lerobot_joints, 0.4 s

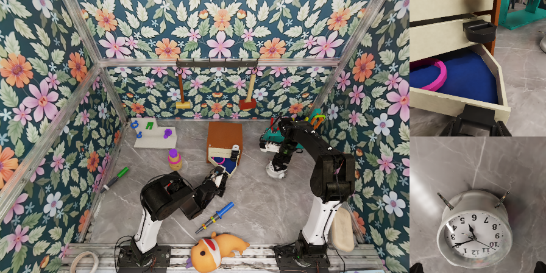R joints 3 114 95 -69 0 -57, 383 -292 88, 0 0 -100, 87 -50 0, 92. L joints -50 116 34 66 -15 -5, 325 -15 50, 79 -54 -29, -56 -83 1, 35. Camera -119 66 889, 64 1 -77, 0 -100 -1
{"right_j1.pos": 2.6, "right_j2.pos": 114.2, "right_j3.pos": 94.5, "right_j4.pos": -69.2, "right_j5.pos": 0.1, "right_j6.pos": -57.2, "right_grip.pos": 99, "left_j1.pos": -49.6, "left_j2.pos": 116.0, "left_j3.pos": 33.7, "left_j4.pos": 65.7, "left_j5.pos": -15.2, "left_j6.pos": -5.4, "left_grip.pos": 38}

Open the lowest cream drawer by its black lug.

{"right_j1.pos": 2.6, "right_j2.pos": 114.2, "right_j3.pos": 94.5, "right_j4.pos": -69.2, "right_j5.pos": 0.1, "right_j6.pos": -57.2, "right_grip.pos": 100, "left_j1.pos": -34.3, "left_j2.pos": 108.8, "left_j3.pos": 26.3, "left_j4.pos": 62.8, "left_j5.pos": 18.7, "left_j6.pos": 6.6, "left_grip.pos": 33}
